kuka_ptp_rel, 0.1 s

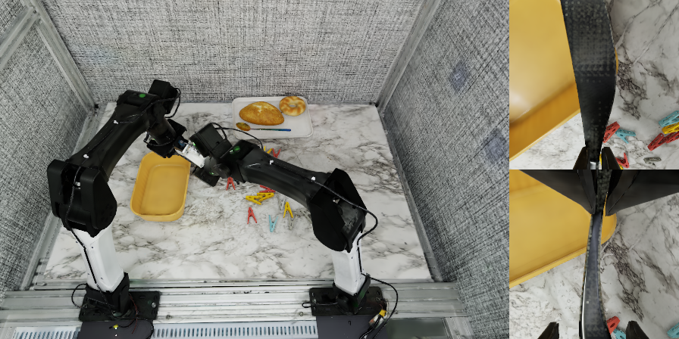R joints 51 112 94 -34 5 -17, 346 87 155, 48 41 -78, 84 -48 26, 44. L joints -16 112 105 -70 5 -72, 400 171 160, 20 -14 -97, 80 -55 24, 10. Camera -158 -32 886, 56 -3 -83, -2 -100 2

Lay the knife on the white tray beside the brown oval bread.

R: PTP_REL {A1 0.05, A2 0.03, A3 0.04, A4 0.05, A5 0.12, A6 -0.06}
R: GRIP(0.0)
L: PTP_REL {A1 0.02, A2 0.03, A3 -0.29, A4 0.20, A5 0.01, A6 0.10}
L: GRIP(0.0)
